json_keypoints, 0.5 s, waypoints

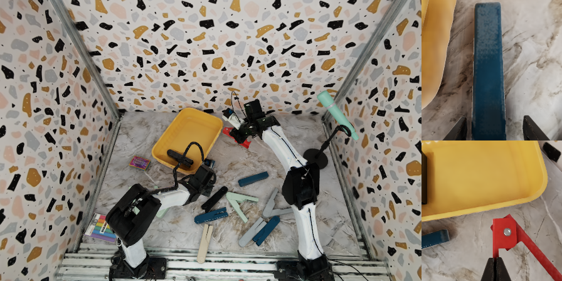R 527 -45 158, 36 52 -77, 82 -58 -1, 2. L 343 76 32, 56 -17 -81, -32 -95 -2, 49. Camera -90 33 986, 57 2 -82, 2 -100 -1
{"right": {"points": [483.7, -108.1, 250.1, 518.4, -39.0, 157.7, 536.4, -51.7, 157.6]}, "left": {"points": [275.2, 97.2, 129.3, 331.4, 43.6, 31.6, 353.6, 108.9, 32.8]}}

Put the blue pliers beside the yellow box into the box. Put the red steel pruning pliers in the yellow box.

{"right": {"points": [483.7, -108.1, 250.2, 519.3, -39.5, 157.8, 535.6, -51.1, 157.7]}, "left": {"points": [288.7, 95.6, 125.9, 345.0, 39.6, 29.7, 367.6, 104.0, 29.6]}}
